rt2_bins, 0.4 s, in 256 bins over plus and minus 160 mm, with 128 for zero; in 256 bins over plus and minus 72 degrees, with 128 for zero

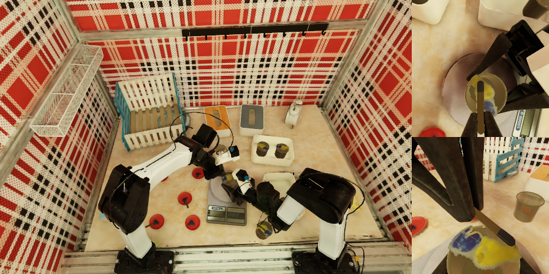R 281 2 74, 65 73 -22, 74 -67 0, 52. L 290 31 131, 5 -56 -83, -97 -22 9, 5. Camera -128 67 885, 62 3 -79, 1 -100 -3

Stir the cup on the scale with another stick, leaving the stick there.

0 128 128 128 128 128 128 114 114 146 118 130 132 131 255
